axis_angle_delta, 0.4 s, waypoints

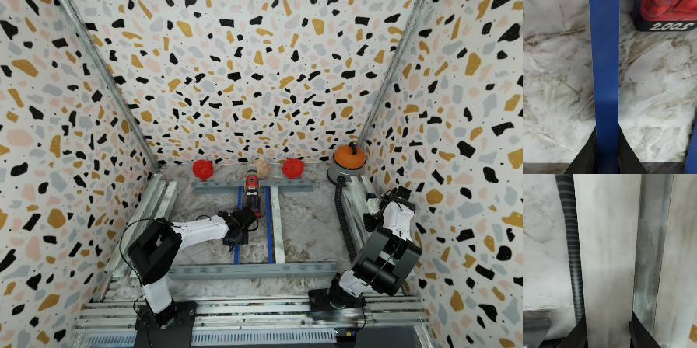R 221 -496 116, 24 -11 -96, -8 -99 9, 33. L 252 52 30, 25 -2 -97, -6 -100 0, 16. Camera -144 -22 891, 67 -5 -74, -9 -100 -1

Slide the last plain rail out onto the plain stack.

right position: 0.0 0.2 0.0; rotation: 0.78 -0.62 -0.10 1.0; gripper: 0.0
left position: -0.1 0.2 -0.1; rotation: 0.09 0.01 -1.00 0.5; gripper: 0.0
